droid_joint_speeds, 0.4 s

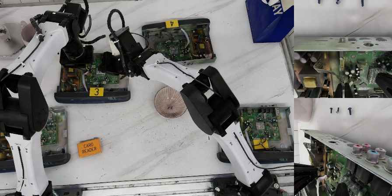R joints 39 141 105 -11 -29 49, 429 138 33, 17 75 -64, 10 -66 -74, 0. L joints -14 132 112 -70 -1 -11, 432 198 50, -2 1 -100, -4 -100 -1, 4. Camera 39 -1 833, 32 -2 -95, -7 -100 0

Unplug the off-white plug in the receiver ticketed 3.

[0.00, 0.00, 0.00, 0.01, 0.00, 0.00, 1.00, 0.00, 0.00, 0.00, 0.00, 0.00, 0.00, 1.00]
